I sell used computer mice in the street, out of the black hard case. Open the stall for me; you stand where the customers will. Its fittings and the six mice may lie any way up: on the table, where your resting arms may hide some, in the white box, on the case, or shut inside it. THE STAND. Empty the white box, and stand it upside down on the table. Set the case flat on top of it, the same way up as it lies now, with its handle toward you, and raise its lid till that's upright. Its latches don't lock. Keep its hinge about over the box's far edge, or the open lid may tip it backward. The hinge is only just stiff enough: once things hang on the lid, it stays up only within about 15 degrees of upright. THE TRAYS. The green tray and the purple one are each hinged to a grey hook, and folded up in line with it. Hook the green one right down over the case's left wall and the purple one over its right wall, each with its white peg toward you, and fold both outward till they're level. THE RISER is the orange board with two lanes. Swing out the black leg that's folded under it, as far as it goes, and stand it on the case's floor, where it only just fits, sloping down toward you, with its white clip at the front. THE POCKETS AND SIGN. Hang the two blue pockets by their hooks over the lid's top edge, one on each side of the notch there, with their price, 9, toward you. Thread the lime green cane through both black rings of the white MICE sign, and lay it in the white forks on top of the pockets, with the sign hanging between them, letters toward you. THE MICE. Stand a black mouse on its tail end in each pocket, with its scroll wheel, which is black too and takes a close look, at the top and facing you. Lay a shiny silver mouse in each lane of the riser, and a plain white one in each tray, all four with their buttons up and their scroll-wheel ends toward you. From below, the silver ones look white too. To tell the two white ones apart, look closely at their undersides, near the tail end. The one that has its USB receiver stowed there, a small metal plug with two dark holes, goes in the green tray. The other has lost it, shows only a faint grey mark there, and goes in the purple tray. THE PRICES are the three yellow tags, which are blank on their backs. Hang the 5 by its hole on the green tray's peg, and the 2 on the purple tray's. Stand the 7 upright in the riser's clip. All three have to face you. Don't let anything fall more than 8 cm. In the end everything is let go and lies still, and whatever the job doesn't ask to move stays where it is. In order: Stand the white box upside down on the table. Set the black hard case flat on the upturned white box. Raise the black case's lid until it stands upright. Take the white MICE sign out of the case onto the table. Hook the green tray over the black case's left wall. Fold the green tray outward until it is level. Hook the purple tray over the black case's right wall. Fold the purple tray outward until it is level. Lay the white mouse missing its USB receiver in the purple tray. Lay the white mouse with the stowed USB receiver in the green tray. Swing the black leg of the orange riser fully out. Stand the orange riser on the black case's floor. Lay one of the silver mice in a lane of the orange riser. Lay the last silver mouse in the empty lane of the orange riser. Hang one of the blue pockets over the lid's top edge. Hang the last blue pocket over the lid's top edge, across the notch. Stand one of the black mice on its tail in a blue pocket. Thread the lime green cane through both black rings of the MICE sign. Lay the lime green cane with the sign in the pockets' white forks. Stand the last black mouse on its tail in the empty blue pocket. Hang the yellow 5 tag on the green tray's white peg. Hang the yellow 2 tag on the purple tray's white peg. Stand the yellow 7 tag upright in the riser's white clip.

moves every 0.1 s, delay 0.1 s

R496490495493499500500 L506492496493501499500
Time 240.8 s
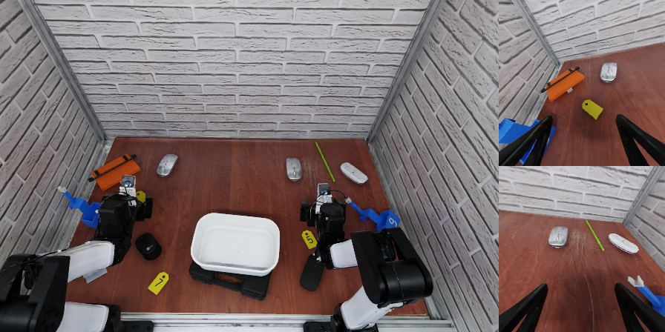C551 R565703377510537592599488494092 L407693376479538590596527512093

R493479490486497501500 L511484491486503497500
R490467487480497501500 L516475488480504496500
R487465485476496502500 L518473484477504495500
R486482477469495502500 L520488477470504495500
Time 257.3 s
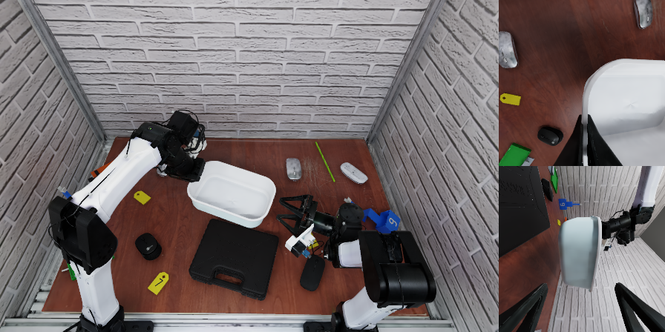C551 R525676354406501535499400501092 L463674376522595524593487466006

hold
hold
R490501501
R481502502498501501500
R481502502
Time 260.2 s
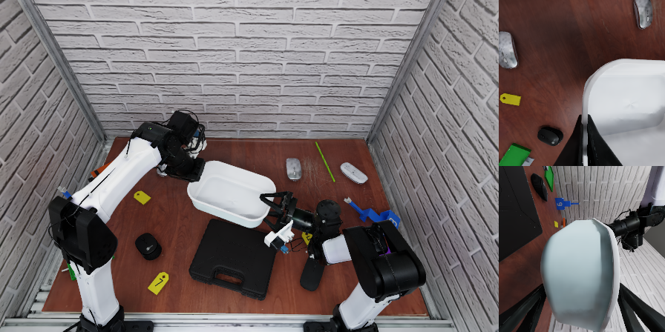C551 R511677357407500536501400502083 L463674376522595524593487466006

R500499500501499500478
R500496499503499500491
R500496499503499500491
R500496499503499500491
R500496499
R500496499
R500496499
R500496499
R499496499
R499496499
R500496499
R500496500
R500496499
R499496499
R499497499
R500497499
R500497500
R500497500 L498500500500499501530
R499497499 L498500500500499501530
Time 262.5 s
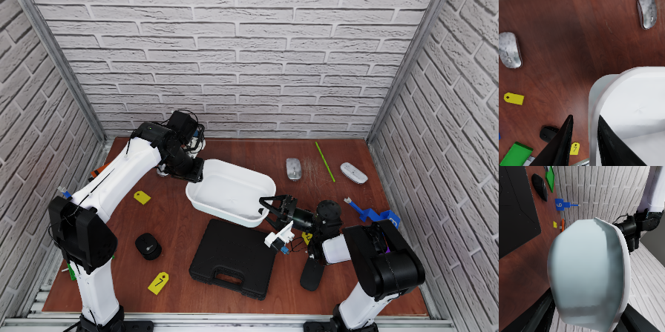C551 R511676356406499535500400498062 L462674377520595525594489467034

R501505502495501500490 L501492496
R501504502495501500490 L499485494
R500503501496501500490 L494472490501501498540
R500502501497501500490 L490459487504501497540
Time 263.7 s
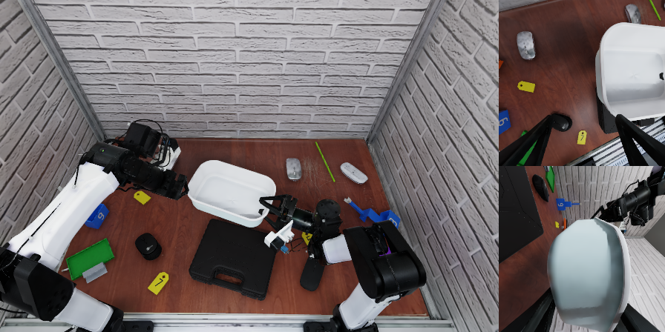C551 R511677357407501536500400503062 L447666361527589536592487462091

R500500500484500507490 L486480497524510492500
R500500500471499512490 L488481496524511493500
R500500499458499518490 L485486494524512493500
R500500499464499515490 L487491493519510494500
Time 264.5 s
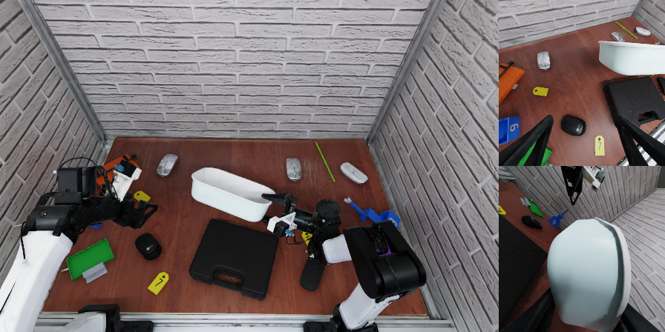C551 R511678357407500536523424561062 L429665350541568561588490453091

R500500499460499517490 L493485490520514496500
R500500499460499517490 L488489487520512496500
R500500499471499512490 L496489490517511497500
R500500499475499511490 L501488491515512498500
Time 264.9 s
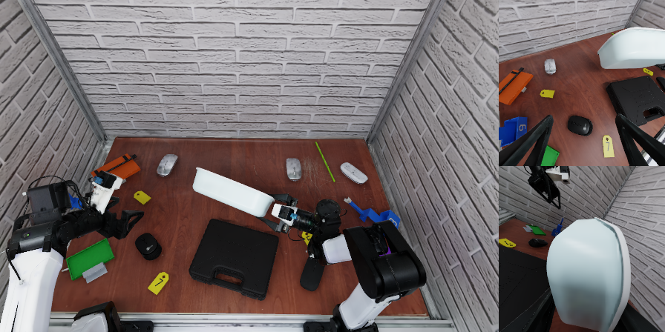C551 R511678357407499536533456584062 L423664346545558568586493449091

R500500499478499509490 L502489492514511498500
R500500499479499509490 L498492491512509498500
R499500499482499508490 L499494491511509498500
R499500499484499507490 L501493491510509498500
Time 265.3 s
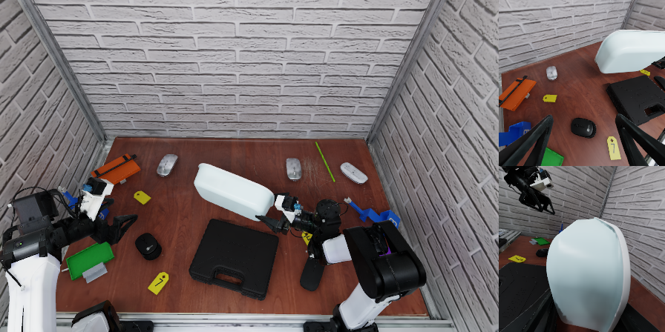C551 R511678357407499536536479591062 L420663344549550571583497444091

R499500499486499506490 L502494491509508498500
R500500499487499506490 L501495492508508497500
R500500499487499506490 L501496492508507497500
R500500499491499504490 L502496494507507497500
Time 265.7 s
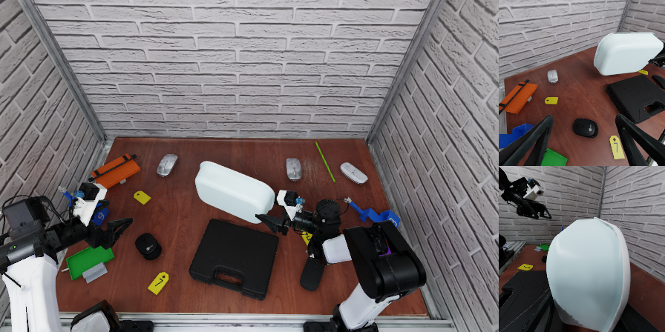C551 R511678357407499537537495593062 L418662342552546572581499442091

R499500499476499510490 L505496495506506498500
R499500499461499517490 L506496497505505498500
R499500499447499522490 L506496498504504499500
R500500499440499525490 L505496498503504499500
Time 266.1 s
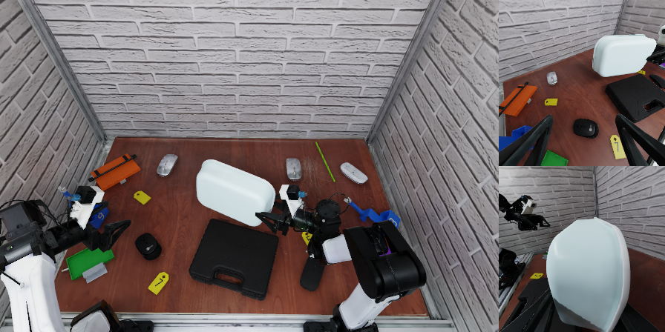C551 R511678357407499537536522591062 L418663341554544572580500440091

R500500499437499526490 L504495498503503499500
R500500499435499527490 L504496499503503499500
R500500499434499528490 L502496500
R500499499434499528490 L501497500
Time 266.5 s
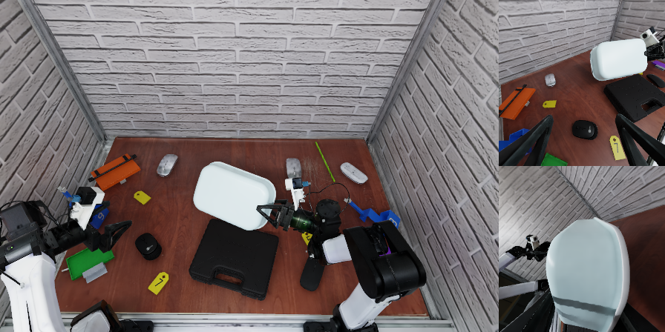C551 R511679357407499538523577559062 L419662340556542571578500438091

R500499499444499524490
R500499499453499520490
R500499499470499513490
R500499499483499508490
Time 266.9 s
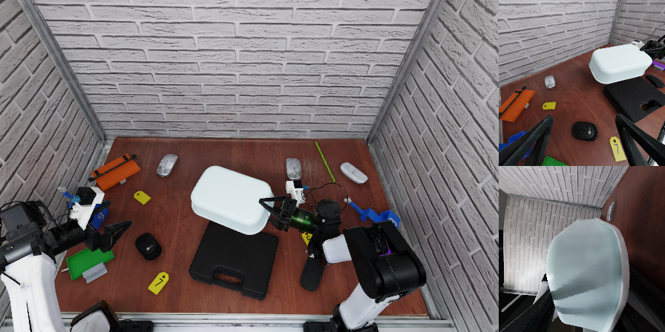C551 R511679356408499539503600509062 L419662340557541571578501437091

R500499499493499504490
hold
hold
hold
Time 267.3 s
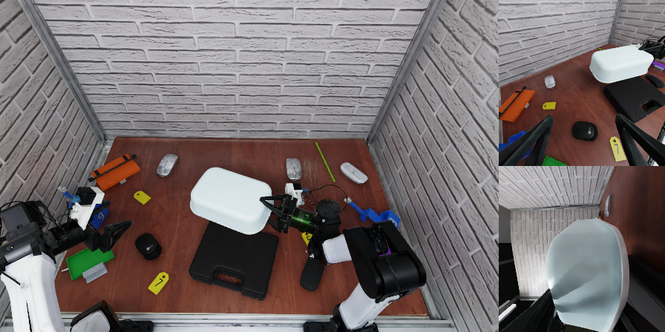C551 R511679356408499539498600496062 L419662340557541571578501437091

hold
hold
hold
R499502499
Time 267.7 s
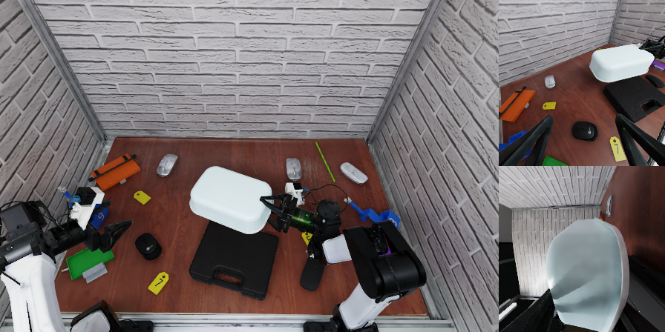C551 R511678356408498539497600498062 L419662340557541571578501437091

R499503500
R500503500
R500502500
hold
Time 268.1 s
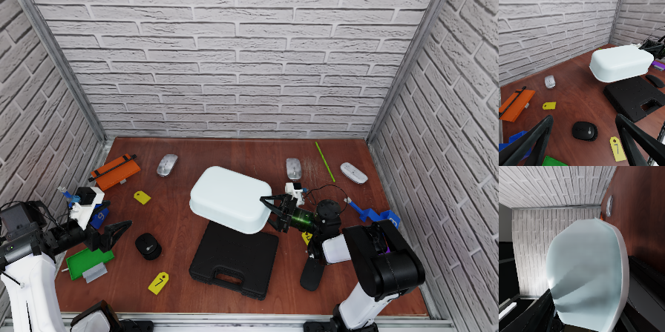C551 R511678356408498539497600498062 L419662340557541571578501437091

hold
R497505514500496496490
R495508528499491493490
R494510532498490493490
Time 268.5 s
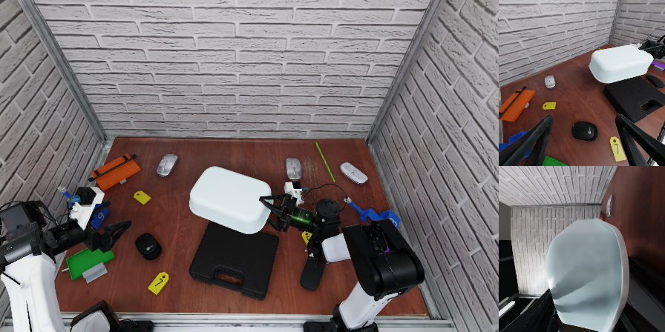C551 R510678358407499536499600500062 L419661340557541571578501437091

R495514534497488491490
R494520531494486490490
R494520526494486491490
R495522526493485490490
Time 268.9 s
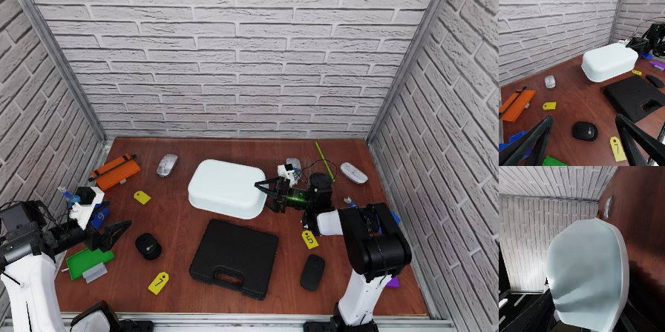C551 R508679372404505526507600504062 L419661340557541571578501437091

R496527525492484489490
R497524518491486491490
R503531511491485490490
R507538502489483490490
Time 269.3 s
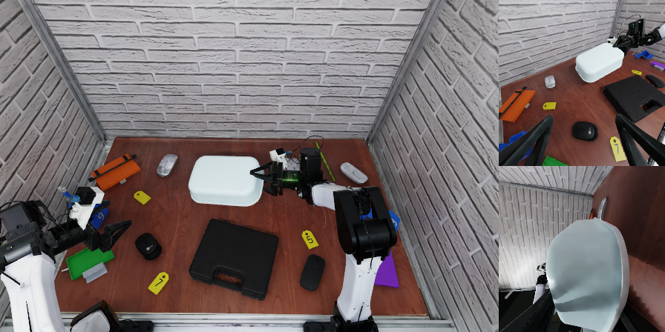C551 R506683384402515515516598508062 L419661340557541571578501437091

R507539496489485492490
R507538486488488495490
R505533477488491499490
R503526476489494502490
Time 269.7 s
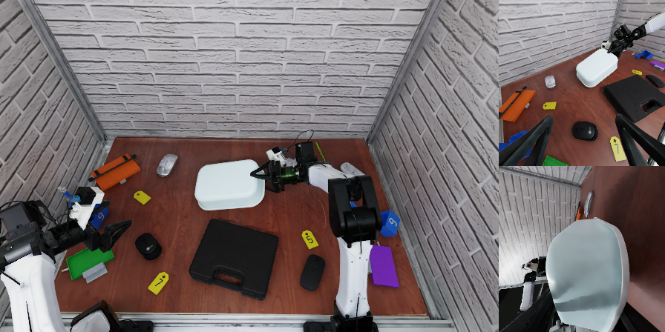C551 R507694389404526505526596508062 L419661340557541571578501437091

R501513482491496503490
R501507486492498503490
R501507486491498503530
R501507486490499503530
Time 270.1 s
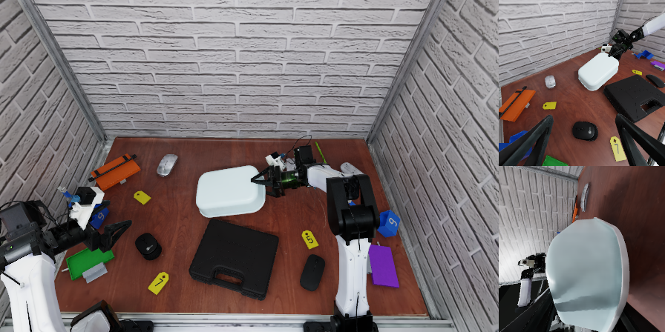C551 R508697387403526502526596509067 L419661340557541571578501437091

R501507487490499502520
R501506488490499502500
R501503491491499502500
R501503493493499502500
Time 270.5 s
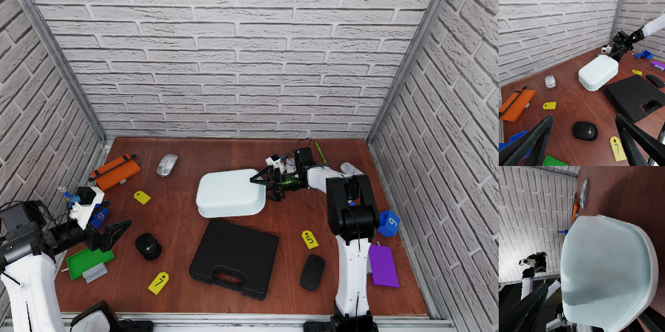C551 R508698385403525500525597506091 L419661340557541571578501437091

R499506495495501494500
R497508496496502485500
R495509498498503478500
R495507501501503474500
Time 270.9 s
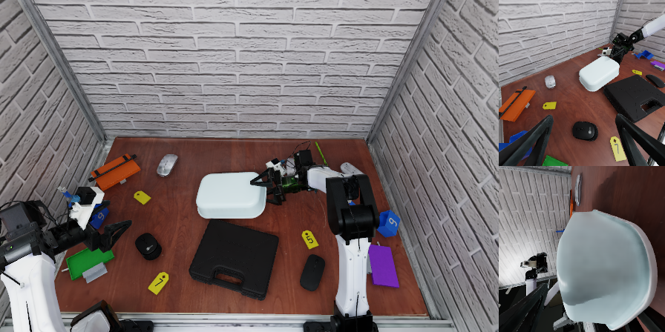C551 R508700383404529499529596497092 L419661340557541571578501437091

R493503503504502472500
R494499504505502471500
R502498505506502476500
R511499505507502482500
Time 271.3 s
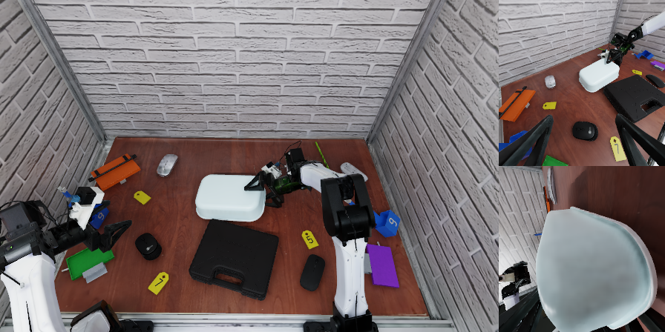C551 R506706382414550498550586494092 L419661340557541571578501437091

R517500506507502488500
R517501506507501492500
R517502506507501494500
R516505505506501495500
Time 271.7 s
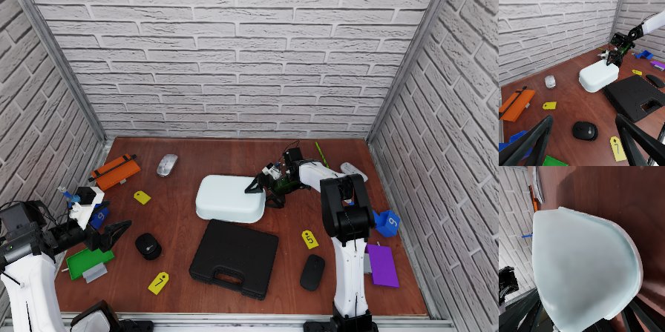C551 R508709381419558498558581494092 L419661340557541571578501437091

R516505504506500496500
R516503504506500496500
R517501504505500497500
R517500503504500497500
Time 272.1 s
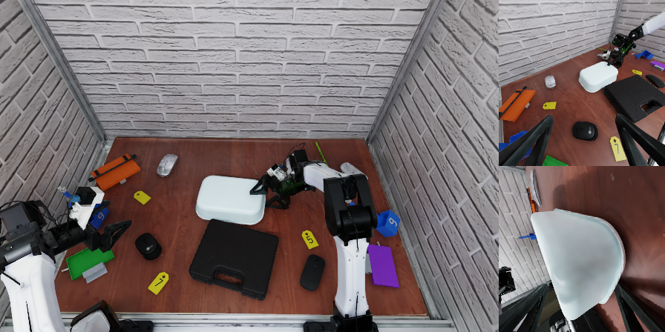C551 R513711382419559500559581495092 L419661340557541571578501437091

R520493502504499497500
R522486500503499497500
R525474499502499497500
R527462501503499497500
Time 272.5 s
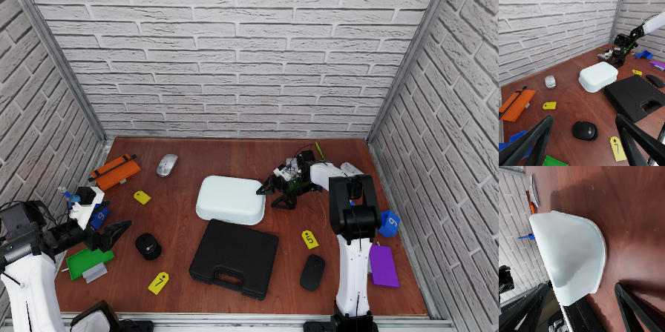C551 R519711382420559501559580495092 L419661340557541571578501437091

R518465502505498498500
R510472500505498498500
R502479497504498498500
R500482499504498498500
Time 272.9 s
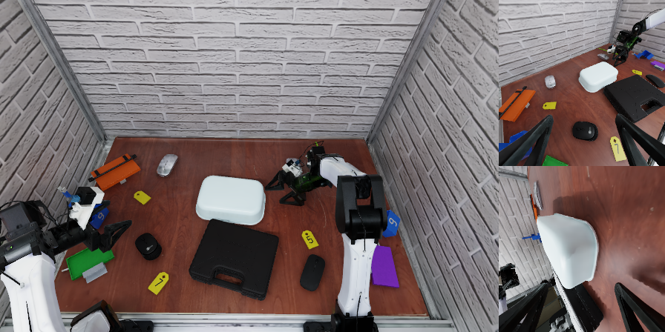C551 R525706383420560501560580494092 L419661340557541571578501437091

R500482501505498498500
R500482502506498498500
R500483503506499498500
R500489503504499498500
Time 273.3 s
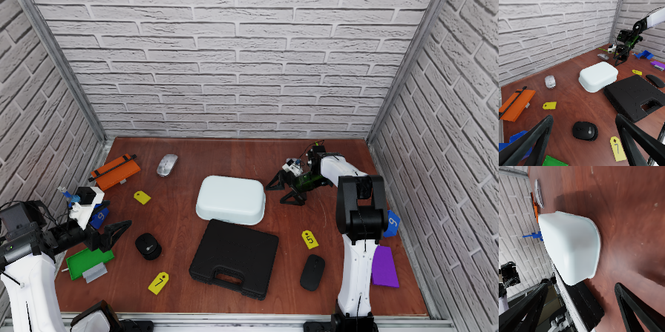C551 R525704382420560501560580495092 L419661340557541571578501437091

R500497502
R500504500
R500507498
R500506498
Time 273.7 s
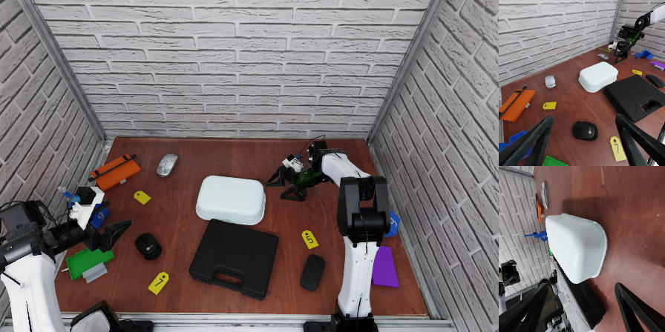C551 R525700383420560503560580499092 L419661340557541571578501437091

R500506499
R500505499
R500505499
R500505499
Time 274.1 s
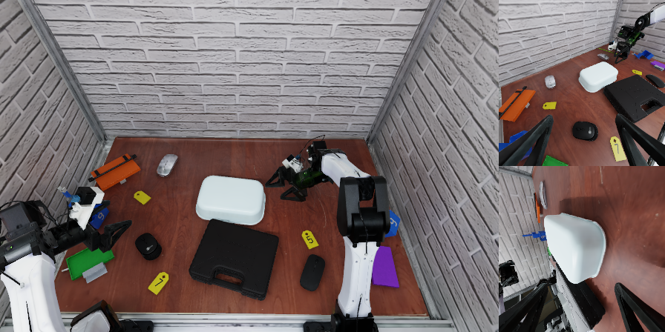C551 R525701383421561503561579499092 L419661340557541571578501437091

R500504499
R500504499
R494499486502495497460
R488494474505490494460
R487492474506490494460
R486480471511487493476
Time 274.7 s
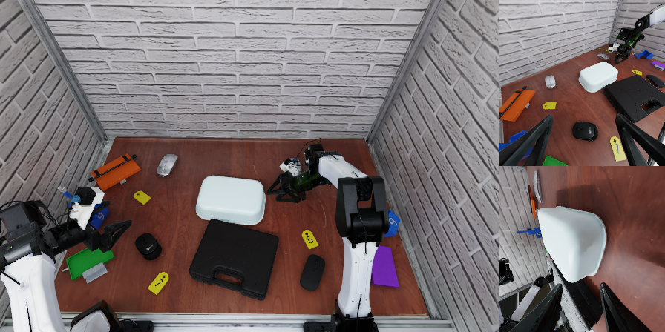C551 R523703378423564498564577501048 L419661340557541571578501437091

R487473471514486492484
R492477476512489493500
R489480472512487492500
R489483469512486491500
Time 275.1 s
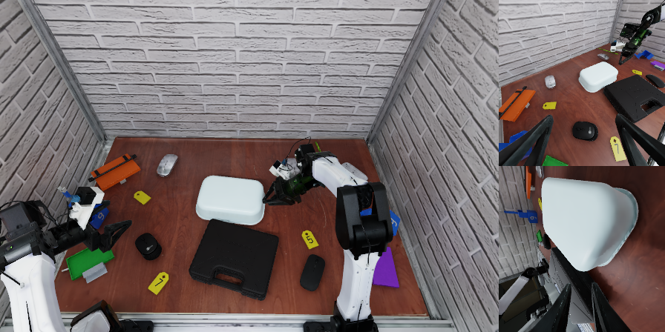C551 R518698370428569494567572518029 L419661340557541571578501437091

R492488474509488492500
R489485471511487491500
R489486470512486490500
R494489475510489492500
